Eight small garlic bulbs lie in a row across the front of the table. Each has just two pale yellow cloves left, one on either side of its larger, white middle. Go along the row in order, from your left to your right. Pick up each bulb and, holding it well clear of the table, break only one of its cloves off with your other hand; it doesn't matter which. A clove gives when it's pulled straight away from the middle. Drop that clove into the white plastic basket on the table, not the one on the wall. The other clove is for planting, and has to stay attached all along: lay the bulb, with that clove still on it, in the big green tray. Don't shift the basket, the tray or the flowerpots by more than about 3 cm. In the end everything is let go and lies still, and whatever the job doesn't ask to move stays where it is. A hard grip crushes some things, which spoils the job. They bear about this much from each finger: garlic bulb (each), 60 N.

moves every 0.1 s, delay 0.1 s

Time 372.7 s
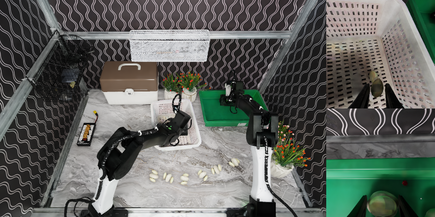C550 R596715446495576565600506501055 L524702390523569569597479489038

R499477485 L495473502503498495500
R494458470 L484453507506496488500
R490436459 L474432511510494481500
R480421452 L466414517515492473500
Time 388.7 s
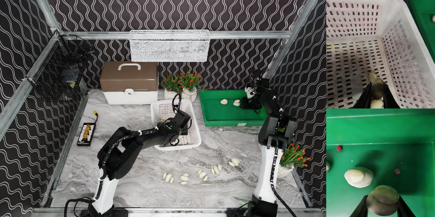C550 R625713432497589545600503499041 L524703391523569569597479489018

R499505498
R498504499
R498502499
hold
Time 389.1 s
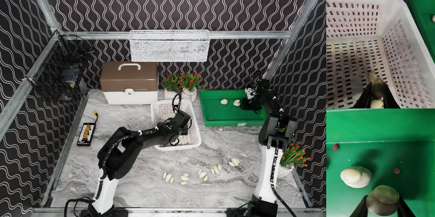C550 R625715432497589545600504499041 L524703391523569569597479489018

hold
hold
R499499500500500500516 L500499500500500500520
R500499500500500500516 L500499500500500500520
R500487494499499500515 L498485500502500496513
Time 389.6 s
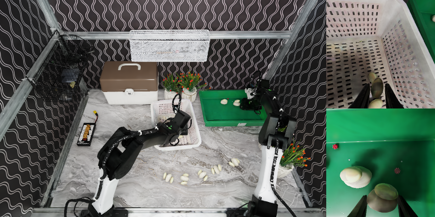C550 R625715432497589545600504499056 L524703391523569569597479489037

R499475488499498500505 L497470501505500493500
R494454476498495501500 L487447504511500483500
R490432466497492501500 L480424508518500474500
R481413457498489500500 L469415513524500465500
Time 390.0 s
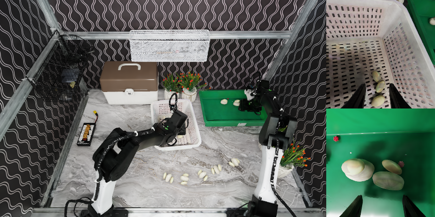C550 R623714428494591540600506501060 L520698390527566570596474488037

R472406452499487499500 L465413518527501460500
R459420444497485499500 L462426518527502461500
R449437440494483500500 L461434517525504464500
R438457437491481500500 L470449512522505471500
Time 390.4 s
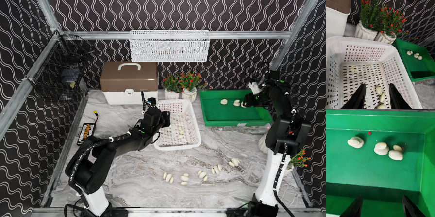C550 R617689416491591540599505510060 L503681395540539583584448485037

R436465437490481499500 L478459508519506478500
R436471435490481498500 L495466502514506485500
R438471436492481498500 L504472500511506490500
R439475435493481496500 L509478498507505493500
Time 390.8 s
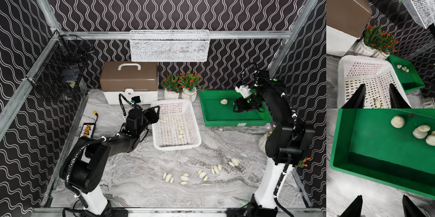C550 R593680396483595526595508531060 L494673399546519587572435476037

R441479436493482495500 L507485498505503495500
R442484437493482494500 L505489499503502497500
R444488438494483493500 L505491499503502497500
R446492438494484493500 L504493499502502498500
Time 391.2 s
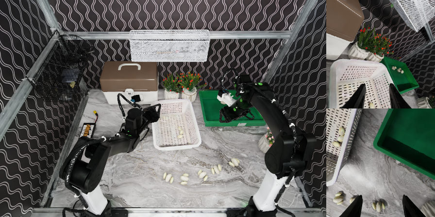C550 R571677379481597517585508552060 L495671398548515586570434473037

R447494439494485492500 L503495499
R448497441496486492500 L502497499
R449500443496487492500
R450504444497489491500
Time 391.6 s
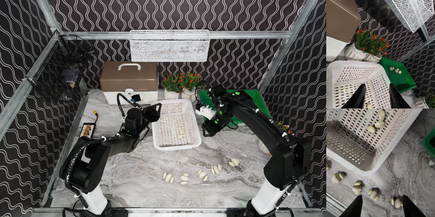C550 R551678363484598508574507567060 L495670398549513586568433471037

R451506447498490492500
R452511448499491492500
R452517451499492492500
R452525457500493492500
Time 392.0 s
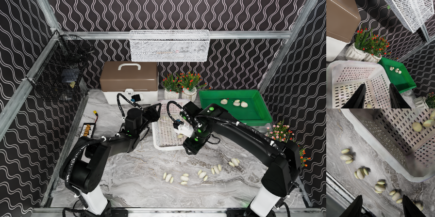C550 R529682341489599501560505580060 L495670398549513586568433471037

R452533460500494492500
R457539467501497493500
R463542472502498495500
R476540484503501497500
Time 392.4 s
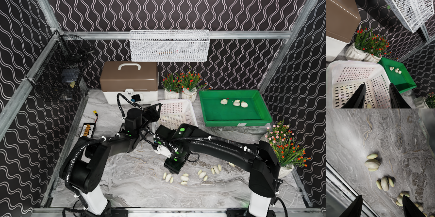C550 R512696327496600498552504585060 L495670398549513586568433471037

R486537494504502499500
R494521502504503500500
R497507506504503500500
R499498506504502500500
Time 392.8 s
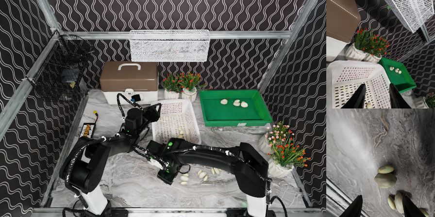C550 R509706324497600499552503585060 L495670398549513586568433471037

R501497504503501499500
R503497504503501498500
R504497503502501498500
R504497503
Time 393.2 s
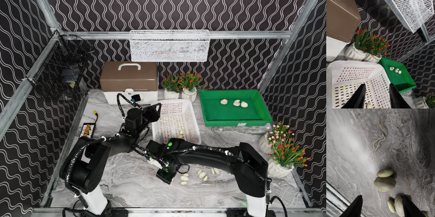C550 R508706325496600500553502584060 L495669398549513586568433471037

R504497501
R503497500
R502497500
R501497500
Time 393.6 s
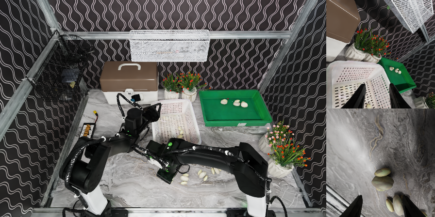C550 R509706325498600501554500584060 L495669398549513586568433471037

R499497500
R498497500
R498498500
hold
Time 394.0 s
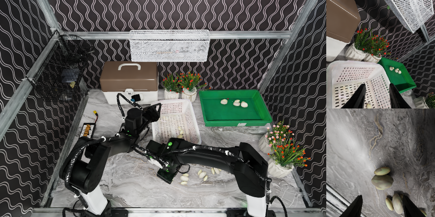C550 R509705325498600501554500584060 L495669398549513586568433471037

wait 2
R499511501
R499522501
R499531501
R500538500
R499534500
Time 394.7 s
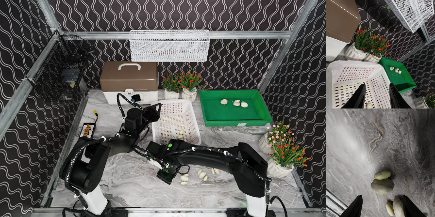C550 R509709326497600502554500584060 L495669398549513586568433471037

R498528500
R498518501
R499513500
R501511499
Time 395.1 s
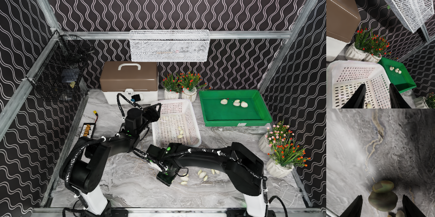C550 R508714326497600502554500584060 L495669398549513586568433471037

R502511499
R503511498499500498494
R504511498499500498494
R504510498499500498487
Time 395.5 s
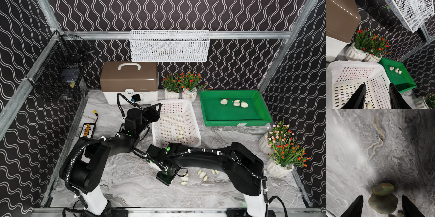C550 R508716326496600502554500584055 L495669398549513586568433471037

R503506498500500499487
R501489501500500500487
R501473503500501501490
R505451513497510505492
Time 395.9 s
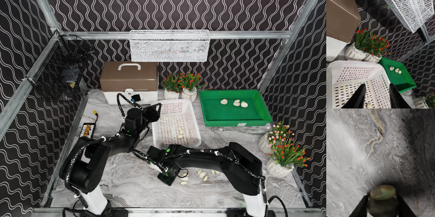C550 R509717325499600501554500584042 L495669398549513586568433471037

R509431524494520510494
R517420536490531516494
R522418540488538520504
R525430537485540522500
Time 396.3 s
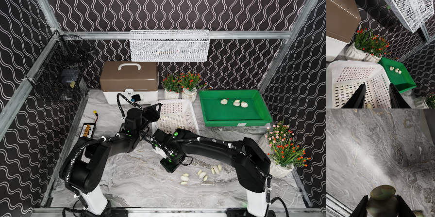C550 R513699339487599498574512566042 L495669398549513586568433471037

R524441534483540522500
R521450532483538523500
R517451535485537525500
R517451539487536527500 L509499492
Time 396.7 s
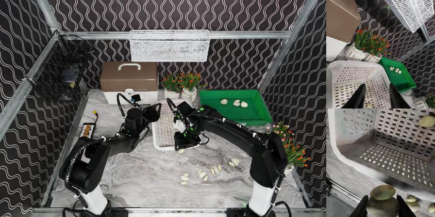C550 R523689352469595493590531530042 L495669398549513586568433471037

R516450543489536529500 L519497484
R517451549491535530500 L536497469
R517453554492533531500 L546501459499498500500
R517457559495529530500 L551509455497496501500
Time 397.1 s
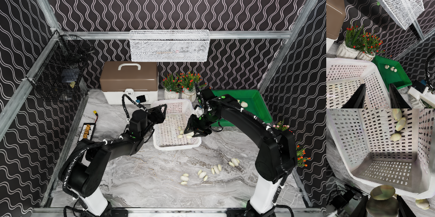C550 R534681368445584499582553481042 L508665390553510584567434465037

R518464562497525528500 L551514458496493501500
R513478554497518523500 L547517469495491502500
R509489545498512518500 L545516480496490501500
R500488527500506513500 L535517502496490501500
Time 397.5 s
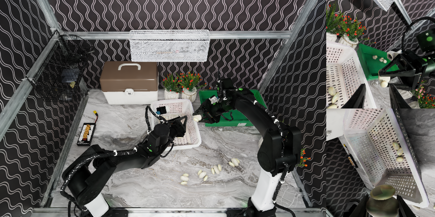C550 R542677385432573511564565459042 L527665375555510583566434464037

R494483515503501509500 L526521516496491502500
R492479507505499507500 L509522518496492503500
R493479506505498506500 L502519512496494502500
R494483504505499505500 L498518505496496502500
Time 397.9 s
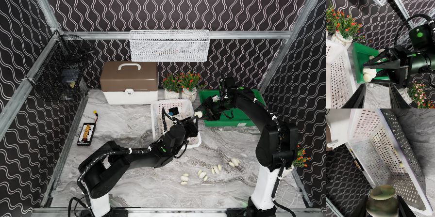C550 R543678389429569512558568455042 L537666377551510585568434468037

R494483504505499505500 L498517504497497502500
R495486503504499504500 L499516504497497502500
R497488502503499503500 L499516504497497502500
R498491501503499502500 L500514503497498502500
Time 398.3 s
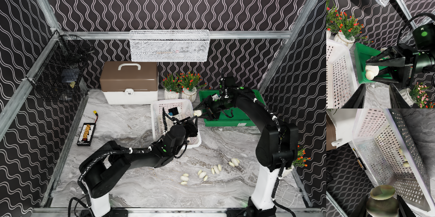C550 R542676390427567513556570456042 L536667378550511586569434469037

R499494500 L500510502
R500497499 L500504501
R501498499
R501498499
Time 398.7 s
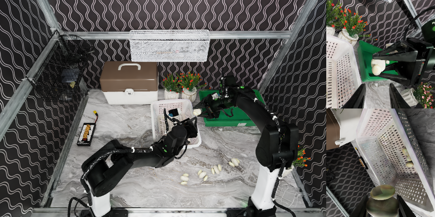C550 R541675390426565514555572458042 L536670378548514587570434472037

R501498499
R501498499
R501498499
hold
hold
